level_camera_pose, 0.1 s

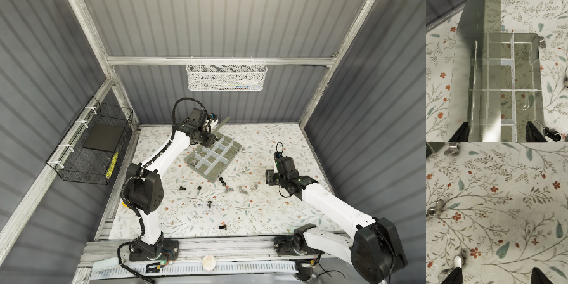R 298 764 421, -2 77 63, 100 0 4, 58. L -16 662 561, 37 78 50, 81 0 -59, 50. Camera 880, 0 77 63, 100 0 0
R574691355498577563600500504058 L496665390537578550581500441050

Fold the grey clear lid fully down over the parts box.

L503673386537578550581499442048
